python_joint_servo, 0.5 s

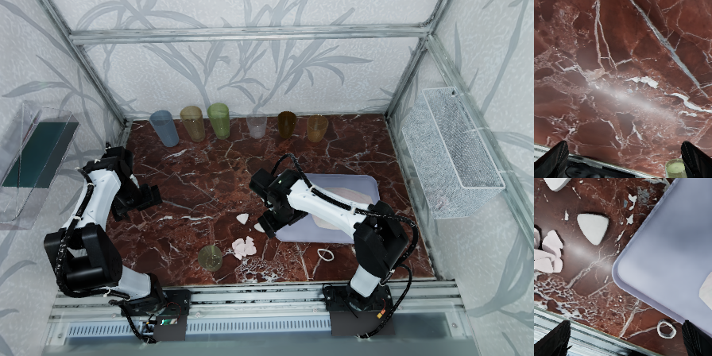R joints 48 97 76 -69 1 16, 205 -83 111, 0 -1 -100, 53 -85 1, 94. L joints 11 87 69 -71 0 -15, 256 352 125, -1 0 -100, 43 -90 0, 94. Camera -132 -36 963, 51 0 -86, -2 -100 -1
right.servo_j([0.836, 1.692, 1.324, -1.202, 0.010, 0.273])
right.gripper.move(0.094)
left.servo_j([0.187, 1.522, 1.200, -1.236, -0.003, -0.265])
left.gripper.move(0.094)

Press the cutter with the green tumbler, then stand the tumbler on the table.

right.servo_j([1.152, 1.972, 1.699, -1.264, 0.013, 0.407])
right.gripper.move(0.095)
left.gripper.move(0.095)
